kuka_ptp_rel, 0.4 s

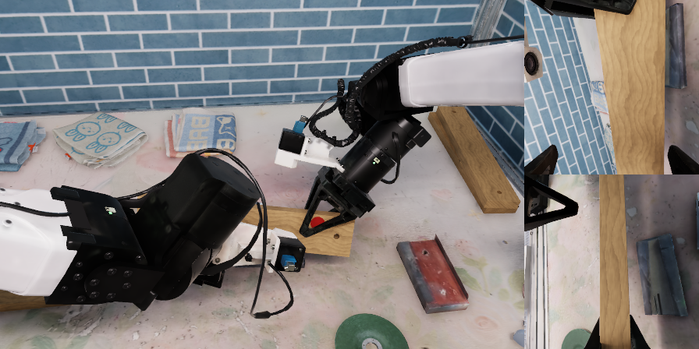R joints 18 114 83 -66 -44 -61, 289 -86 102, -31 64 -70, 89 -7 -45, 18. L joints -62 82 44 -4 -39 65, 266 33 148, 82 -21 -53, -49 20 -85, 93. Camera -124 1 561, 75 -4 -66, -3 -100 3

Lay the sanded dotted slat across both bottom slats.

R: PTP_REL {A1 -0.01, A2 0.04, A3 0.22, A4 -0.13, A5 -0.15, A6 0.08}
R: GRIP(0.0)
L: PTP_REL {A1 0.12, A2 -0.17, A3 0.06, A4 -0.21, A5 0.21, A6 0.00}
L: GRIP(93.8)
